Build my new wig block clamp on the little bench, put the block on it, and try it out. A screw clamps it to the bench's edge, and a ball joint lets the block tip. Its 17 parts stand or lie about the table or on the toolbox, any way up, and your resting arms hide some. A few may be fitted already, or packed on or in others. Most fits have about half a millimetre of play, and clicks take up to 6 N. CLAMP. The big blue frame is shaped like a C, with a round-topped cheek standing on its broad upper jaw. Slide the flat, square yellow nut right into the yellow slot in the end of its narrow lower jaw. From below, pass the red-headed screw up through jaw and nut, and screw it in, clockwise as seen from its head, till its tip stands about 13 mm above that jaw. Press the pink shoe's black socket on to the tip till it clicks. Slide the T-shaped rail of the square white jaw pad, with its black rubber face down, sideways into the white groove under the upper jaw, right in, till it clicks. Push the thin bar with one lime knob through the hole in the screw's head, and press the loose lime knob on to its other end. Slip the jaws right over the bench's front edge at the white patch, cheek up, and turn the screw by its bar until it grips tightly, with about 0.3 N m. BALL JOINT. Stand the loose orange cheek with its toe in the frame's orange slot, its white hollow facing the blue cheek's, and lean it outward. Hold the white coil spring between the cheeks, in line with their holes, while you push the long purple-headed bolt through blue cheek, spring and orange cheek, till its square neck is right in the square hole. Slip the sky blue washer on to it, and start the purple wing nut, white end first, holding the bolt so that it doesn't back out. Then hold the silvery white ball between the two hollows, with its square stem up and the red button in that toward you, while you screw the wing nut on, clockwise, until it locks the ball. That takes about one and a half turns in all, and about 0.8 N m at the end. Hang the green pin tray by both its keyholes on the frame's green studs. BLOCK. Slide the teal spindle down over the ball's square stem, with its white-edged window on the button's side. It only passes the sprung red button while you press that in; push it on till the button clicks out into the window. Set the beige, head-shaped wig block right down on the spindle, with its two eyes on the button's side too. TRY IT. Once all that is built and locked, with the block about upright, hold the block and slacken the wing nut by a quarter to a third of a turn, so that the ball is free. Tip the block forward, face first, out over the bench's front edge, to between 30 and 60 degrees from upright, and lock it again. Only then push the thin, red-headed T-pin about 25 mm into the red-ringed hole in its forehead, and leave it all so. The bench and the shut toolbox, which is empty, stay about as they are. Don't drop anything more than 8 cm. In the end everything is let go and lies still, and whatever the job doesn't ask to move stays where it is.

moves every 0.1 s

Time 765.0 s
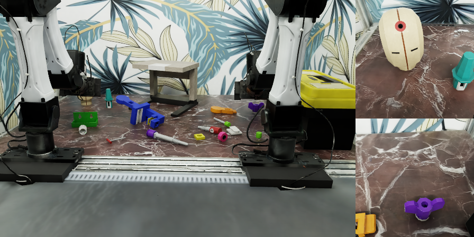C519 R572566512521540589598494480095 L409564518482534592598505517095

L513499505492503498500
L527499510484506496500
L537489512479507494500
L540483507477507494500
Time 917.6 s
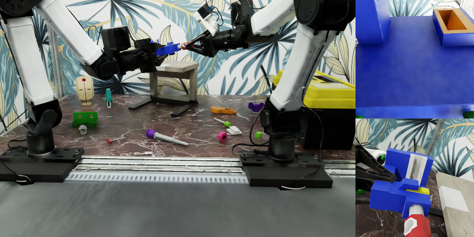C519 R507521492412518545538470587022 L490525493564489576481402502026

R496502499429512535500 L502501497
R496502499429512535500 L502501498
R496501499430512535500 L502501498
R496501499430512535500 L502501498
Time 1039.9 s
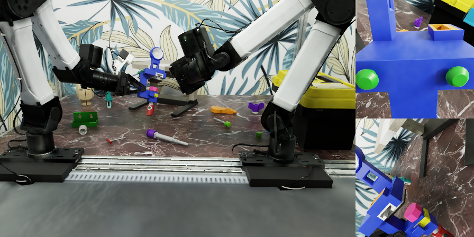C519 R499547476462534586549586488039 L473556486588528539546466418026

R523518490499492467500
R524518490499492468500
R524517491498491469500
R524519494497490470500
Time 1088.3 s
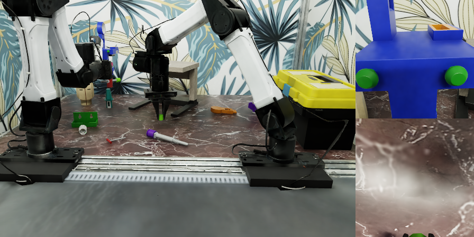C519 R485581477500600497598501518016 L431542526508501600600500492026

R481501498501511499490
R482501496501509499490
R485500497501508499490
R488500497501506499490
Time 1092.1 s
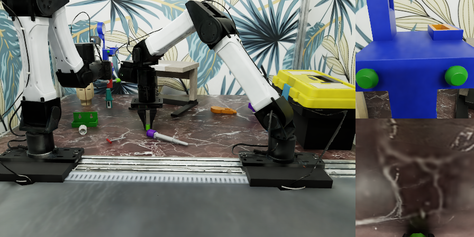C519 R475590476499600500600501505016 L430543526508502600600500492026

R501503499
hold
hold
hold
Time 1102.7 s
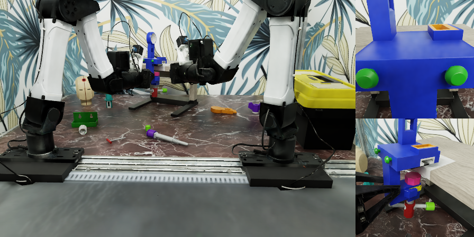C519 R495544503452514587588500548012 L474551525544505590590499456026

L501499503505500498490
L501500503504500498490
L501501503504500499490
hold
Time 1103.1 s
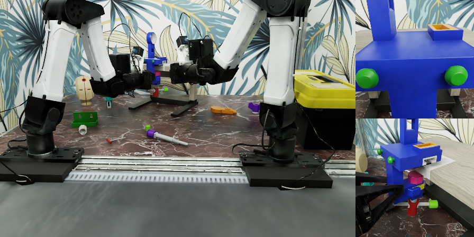C519 R495544503452514587588500548012 L475551526544502590590499456026

hold
hold
hold
hold
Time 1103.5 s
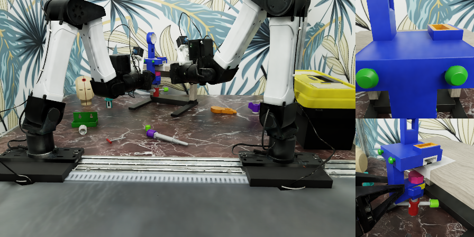C519 R495544503452514587588500548012 L475551526544501590590499456026

hold
hold
hold
hold
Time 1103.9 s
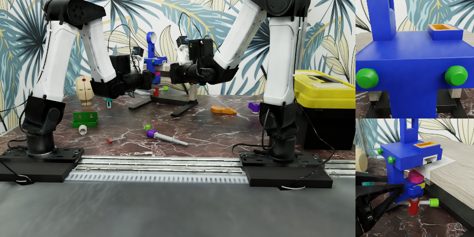C519 R495544503452514587588500548012 L475551526544500590590500456026

L499501498
L499502498
L499502498
L499502499
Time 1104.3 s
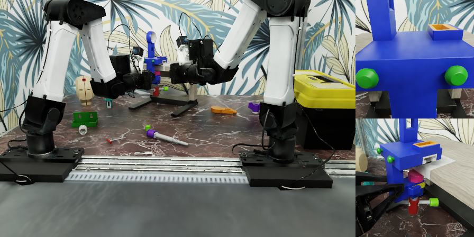C519 R495544503452514587588500548012 L475551526544500590590500456026

L500502499
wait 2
L502500503501500499490
L503498506503500498490
L505500509504500498490
L507500513503499498490
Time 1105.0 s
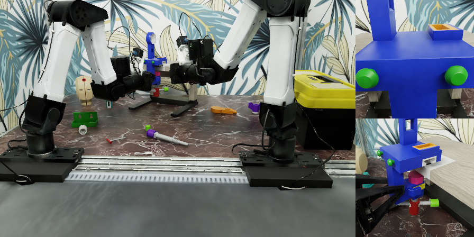C519 R495544503452514587588500548012 L475552527544498590590500456026

L508501516
L508501516500500500490
L506502514
L506501513
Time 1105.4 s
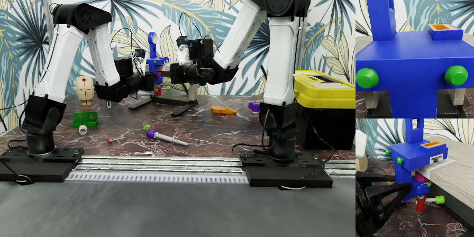C519 R495544503452514587588500548012 L477552530544496590590499456026

L506501513
L507501512
L506501512
L506501512
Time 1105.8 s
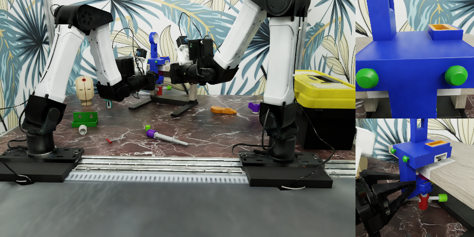C519 R495544503452514587588500548012 L478552532544496590590500456026

L505501510
L505501508
L504501506
L504501506
L504501506
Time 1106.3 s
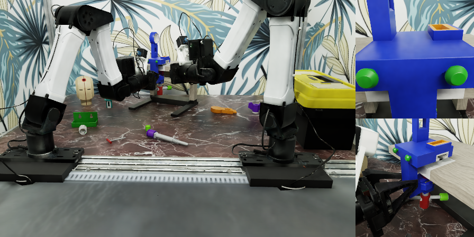C519 R495544503452514587588500548012 L478552533544496590590500456026

L504501506
L503501504
L502501502
L501501502
L501501502
L501501502
L501501502
L501501502
L501501502
L501501502
L501501502
L501501502
R511508507503498495500 L501501502
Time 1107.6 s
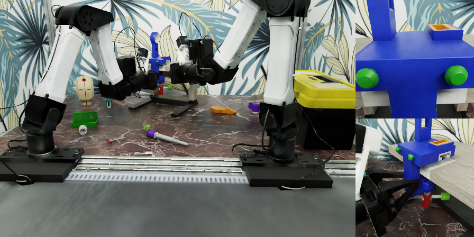C519 R495545503452514587588500548012 L478552534544496590590500456026

R522515513506497490500 L501501502
R519513512506497491500 L501501502
R520511510507497489500 L501501502
R519507508509496489500 L501501502
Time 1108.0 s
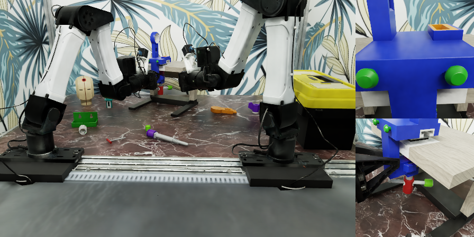C519 R503552507454518587587489548012 L478552534544496590590500456026

R518507507509496489500 L501501502
R525513509508497487500 L501501502
R525513507509496486500 L501501502
R522509506509496488500 L502501502
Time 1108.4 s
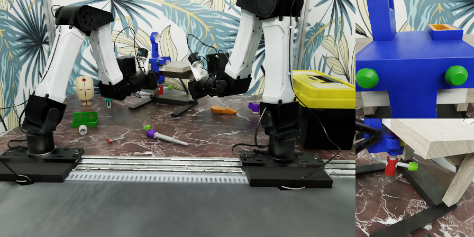C519 R513560510456522587584476548012 L478552534544496590590500456026

R522512505509495486500 L501501502
R522513505509494484500 L501501502
R516506504509495488500 L501501502
R505501508510492487500 L501501502
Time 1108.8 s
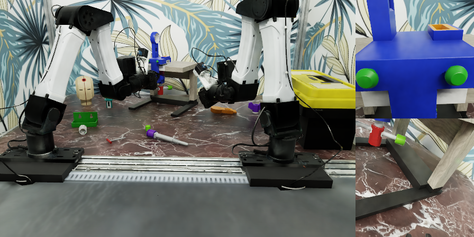C519 R521567511458526587579463549012 L478552534544496590590500456026

R493495512512489485500 L501501502
R485492517515487483500 L502501502
R481489522517485483500 L501501502
R480488522518484483500 L501501502
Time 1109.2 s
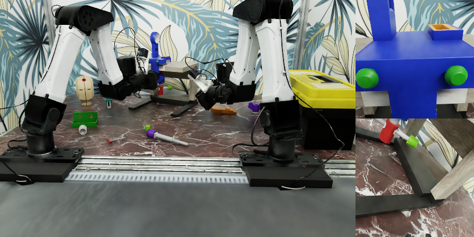C519 R517568516451525584565446554012 L478552534544496590590500456026

R480487521519484483500 L501501502
R480488520519484483500 L501501502
R479489519519484483500 L501501502
R480490518520484483500 L501501502
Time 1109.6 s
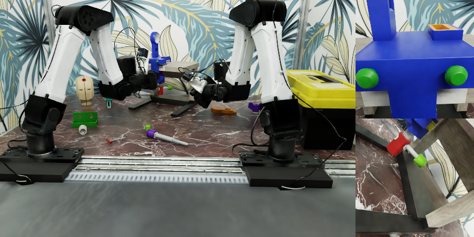C519 R512567521444521580549431553012 L478552534544496590590500456026

R481492517520484483500 L501501502
R483494515520484484500 L501501502
R483495515520485484500 L501501502
R484495514520485484500 L501501502
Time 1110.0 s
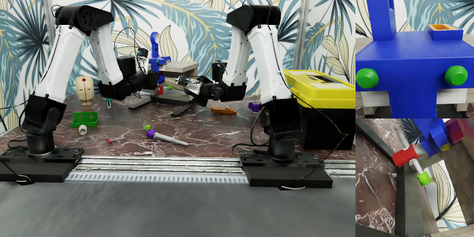C519 R507567526435517574528415544012 L478552534544496590590500456026

R484495514521485485500 L501501502
R485496513521485485500 L502501502
R487499512520486486500 L501501502
R490499508515490489500 L501501502
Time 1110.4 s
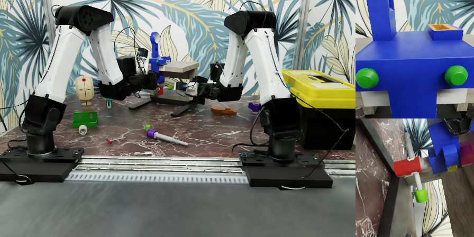C519 R503566530428513568512406531012 L478552534544496590590500456026

R491498507514491490500 L501501502
R492498507513492491500 L501501502
R493499509513492491500 L501501502
R496502507509494493500 L501501502
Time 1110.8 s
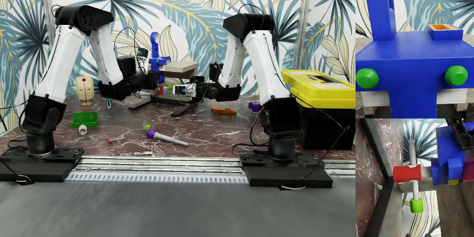C519 R500566532423510563501402518012 L478552534544496590590500456026

R496503507509494493500 L501501502
R496503507510494493500 L501501502
R495502508510494494500 L501501502
R497501505507496496500 L501501502
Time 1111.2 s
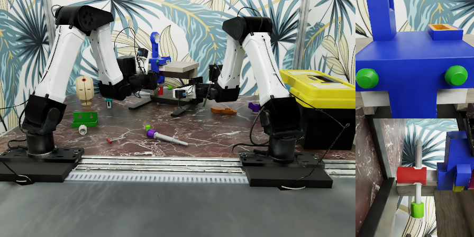C519 R499567534421509561495401509012 L478552534544496590590500456026

R499500503504497497500 L501501502
R499499502503498498500 L501501502
R500498503 L501501502
R500498503 L501501502
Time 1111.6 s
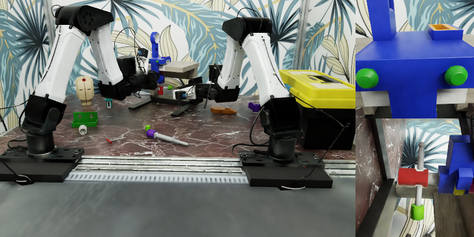C519 R499567534420509559493400506012 L478552534544496590590500456026

R500499503 L501501502
R500501502 L501501502
R500502501 L502501502
R500502500 L501501502
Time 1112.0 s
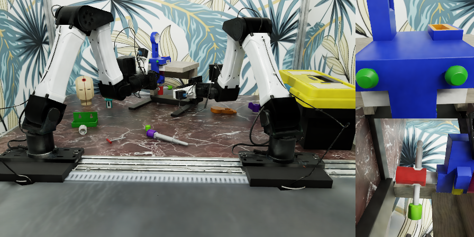C519 R499567534420509559493400505012 L478552534544496590590500456026

L501501502
L501501502
L501501502
L501501502
R488503509499500500500 L501501502
R476506517497500500500 L501501502
